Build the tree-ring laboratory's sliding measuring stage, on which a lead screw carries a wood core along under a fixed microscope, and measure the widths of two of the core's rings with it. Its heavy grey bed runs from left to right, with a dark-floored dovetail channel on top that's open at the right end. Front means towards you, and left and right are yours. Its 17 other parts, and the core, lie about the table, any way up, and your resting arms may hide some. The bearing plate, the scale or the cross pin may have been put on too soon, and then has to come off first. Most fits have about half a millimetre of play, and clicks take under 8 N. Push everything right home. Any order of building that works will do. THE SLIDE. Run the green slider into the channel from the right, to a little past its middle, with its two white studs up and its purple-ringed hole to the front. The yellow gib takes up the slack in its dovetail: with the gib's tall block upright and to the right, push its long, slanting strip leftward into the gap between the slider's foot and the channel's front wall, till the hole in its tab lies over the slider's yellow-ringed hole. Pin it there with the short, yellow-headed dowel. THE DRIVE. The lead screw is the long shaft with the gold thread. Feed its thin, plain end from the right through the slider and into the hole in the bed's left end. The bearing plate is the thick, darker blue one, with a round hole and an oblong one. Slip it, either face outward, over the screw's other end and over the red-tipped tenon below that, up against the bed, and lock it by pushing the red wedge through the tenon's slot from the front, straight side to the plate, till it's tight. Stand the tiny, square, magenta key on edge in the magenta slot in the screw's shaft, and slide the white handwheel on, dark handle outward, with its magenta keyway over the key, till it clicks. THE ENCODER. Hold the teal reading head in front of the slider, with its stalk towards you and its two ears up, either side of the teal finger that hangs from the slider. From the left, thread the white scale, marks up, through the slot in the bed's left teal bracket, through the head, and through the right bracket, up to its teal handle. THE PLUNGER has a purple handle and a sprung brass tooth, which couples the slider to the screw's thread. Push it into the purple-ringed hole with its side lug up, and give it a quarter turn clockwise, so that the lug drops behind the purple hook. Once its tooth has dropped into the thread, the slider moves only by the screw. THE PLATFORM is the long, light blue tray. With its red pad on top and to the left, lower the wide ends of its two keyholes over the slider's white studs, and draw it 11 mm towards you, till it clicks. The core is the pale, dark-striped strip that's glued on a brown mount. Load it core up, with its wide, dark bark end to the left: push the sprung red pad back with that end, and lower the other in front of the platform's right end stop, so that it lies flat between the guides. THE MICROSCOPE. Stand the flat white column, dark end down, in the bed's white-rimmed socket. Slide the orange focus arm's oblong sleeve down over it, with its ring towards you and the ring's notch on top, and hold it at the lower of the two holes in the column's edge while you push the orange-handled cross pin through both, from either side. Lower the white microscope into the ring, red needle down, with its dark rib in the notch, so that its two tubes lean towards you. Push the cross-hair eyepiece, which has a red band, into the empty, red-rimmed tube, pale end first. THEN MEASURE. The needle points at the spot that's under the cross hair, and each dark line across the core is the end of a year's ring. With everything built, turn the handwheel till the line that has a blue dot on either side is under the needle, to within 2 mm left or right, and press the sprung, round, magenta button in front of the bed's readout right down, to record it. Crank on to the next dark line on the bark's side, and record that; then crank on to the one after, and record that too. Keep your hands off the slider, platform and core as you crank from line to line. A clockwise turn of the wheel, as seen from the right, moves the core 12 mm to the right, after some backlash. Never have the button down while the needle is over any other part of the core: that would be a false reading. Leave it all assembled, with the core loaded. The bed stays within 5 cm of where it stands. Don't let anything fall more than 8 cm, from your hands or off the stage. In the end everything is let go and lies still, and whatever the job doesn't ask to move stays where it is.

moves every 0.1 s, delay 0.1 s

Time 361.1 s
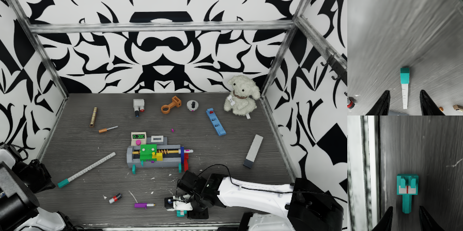C550 R517709305476597500495499600036 L381700330517598515438499579039

R497513502
R498512501
R498509502
R499506502
R500505502
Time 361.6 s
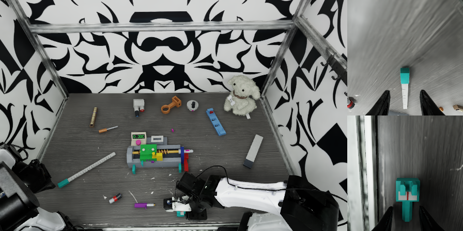C550 R516712305476597500495499600036 L381700330517598515438499579039

R501505502
R501505501
R502504501
R501502501
hold
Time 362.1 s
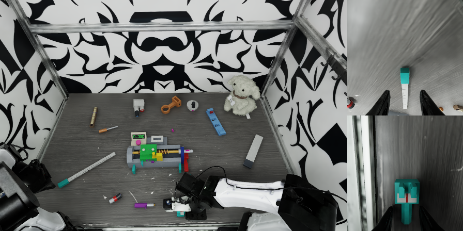C550 R516713306476597501496498600036 L381700330517598515438499579039

hold
hold
R500500500500500500464
R500500499500500500464
R500500499500500500485
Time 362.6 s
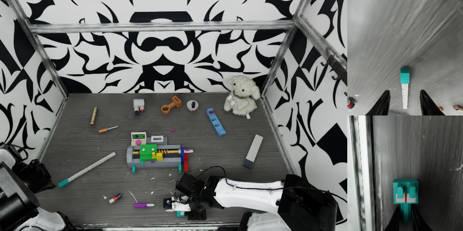C550 R516713306476597502496498600014 L381700330517598515438499579039

R500500499500500500488
R500500500500500500488
R500500500500500500488
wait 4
R500488501
R499476501500501500490
R492470507499507499490
R484467513499513499490
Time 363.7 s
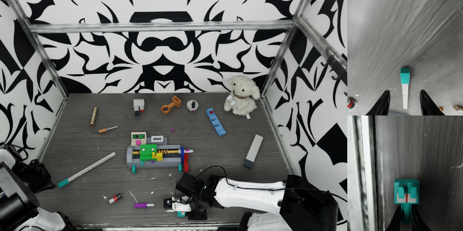C550 R516712305478598501496498600013 L381700330517598515438499579039

R479473517498520498490
R479482518497524495490
R479487518497527495490
R477487519498528495490
R475487520499529497490
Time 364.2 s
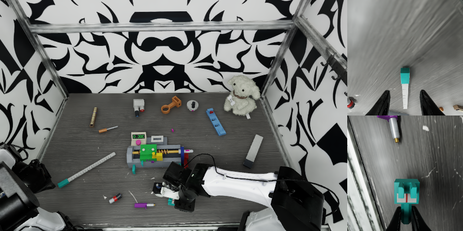C550 R507703312481598504521500598013 L381700330517598515438499579039

R474488521499530497490
R474490521499530498490
R474491521500530498490
R475492520501530498490
R474493520501530498490
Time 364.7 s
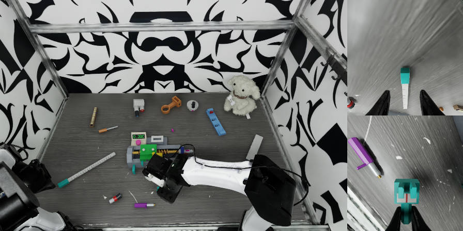C550 R495701320486599508553500585013 L381700330517598515438499579039

R474494519501530498490
R474495520502530499490
R476497518502530499490
R477499517503530499490
R479502514503529499490
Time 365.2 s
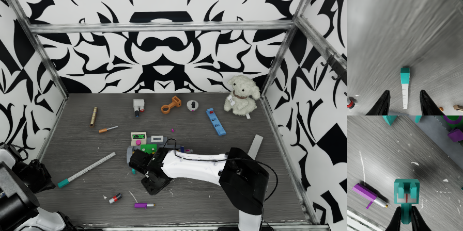C550 R484700326490599512576499565013 L381700330517598515438499579039

R480505511504528499490
R484506508504525499490
R486506506504523500490
R488505506504520500490
R489504506504519500490
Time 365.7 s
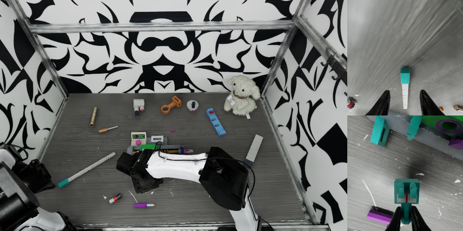C550 R476704328495599517592498538013 L381700330517598515438499579039

R488504506504517501490
R489504506504517501490
R489505505505516501490
R487505506505516501490
R488504507505514501490
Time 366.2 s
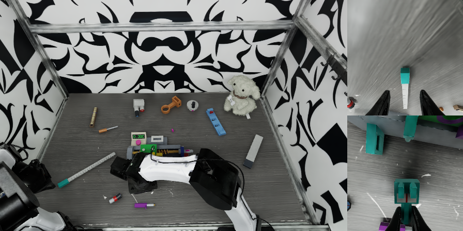C550 R471707328498598519598498517013 L381700330517598515438499579039

R489503509505513501490
R493501509504510500490
R496499512504507500490
R498498513504504499490
R500497515503503499490
